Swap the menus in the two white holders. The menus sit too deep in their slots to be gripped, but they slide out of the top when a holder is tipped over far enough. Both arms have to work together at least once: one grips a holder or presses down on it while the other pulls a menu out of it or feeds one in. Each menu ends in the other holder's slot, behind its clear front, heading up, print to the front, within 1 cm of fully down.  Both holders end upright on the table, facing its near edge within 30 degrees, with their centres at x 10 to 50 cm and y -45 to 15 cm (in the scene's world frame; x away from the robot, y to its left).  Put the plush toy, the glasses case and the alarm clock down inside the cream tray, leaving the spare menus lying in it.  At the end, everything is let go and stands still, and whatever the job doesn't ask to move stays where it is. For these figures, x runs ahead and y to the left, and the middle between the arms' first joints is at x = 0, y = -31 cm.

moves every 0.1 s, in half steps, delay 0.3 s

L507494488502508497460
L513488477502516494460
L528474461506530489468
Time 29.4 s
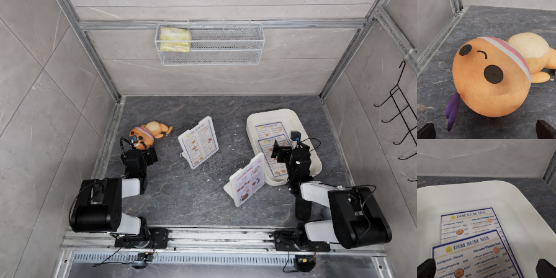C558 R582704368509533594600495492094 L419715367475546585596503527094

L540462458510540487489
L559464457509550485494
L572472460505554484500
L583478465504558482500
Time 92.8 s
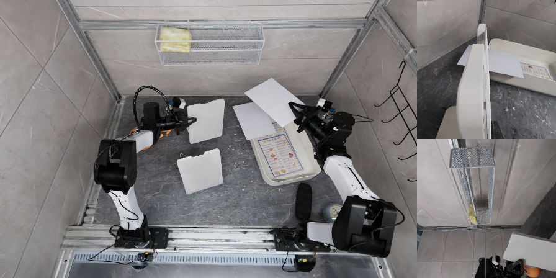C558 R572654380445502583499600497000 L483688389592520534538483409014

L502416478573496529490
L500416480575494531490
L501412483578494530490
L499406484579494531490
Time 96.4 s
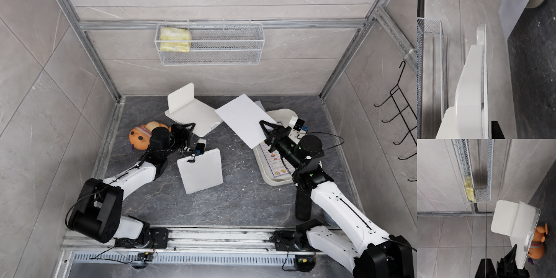C558 R544655360444502583500600498000 L483681374559522578495597476014

L501448508521500493490
L501464508512500494490
L501478506508500496490
L499492504
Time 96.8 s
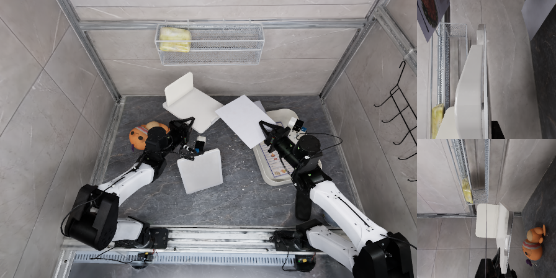C558 R544656360445503583500600497000 L483670374560508580497600492014

L500504503
L502510501
L502514501
L502512501
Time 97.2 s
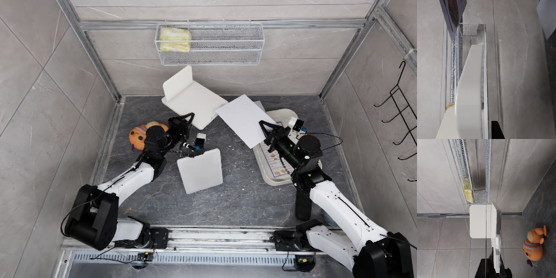C558 R544656361445502583500600497000 L484664374560502580500600498014

R497512498 L502512501
R496520495498502499500 L502512501
R496526495 L499510502
R499520494498504499500 L500508500
R501510496 L500506500
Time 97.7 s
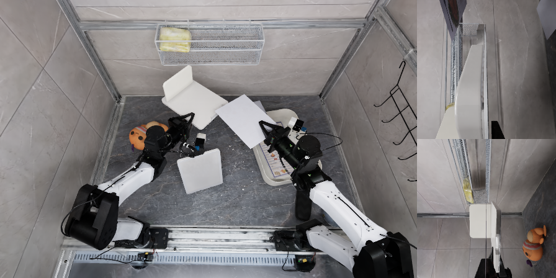C558 R543657360445503583501600497000 L484665375560502580499600498014

R502508497 L500506500
R505510496501504498500 L500506500
R508512496 L500504500
R506506495 L500504500
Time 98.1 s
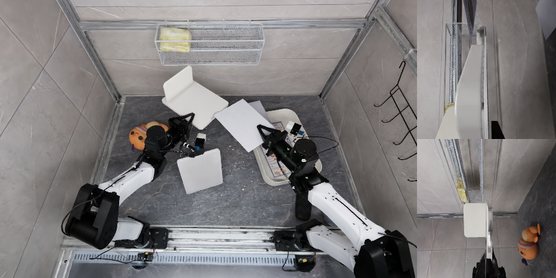C558 R543661359445505584502600495000 L484665375560502580499600498014

R504498495 L500504500
R502492497
R502490497
R502490497
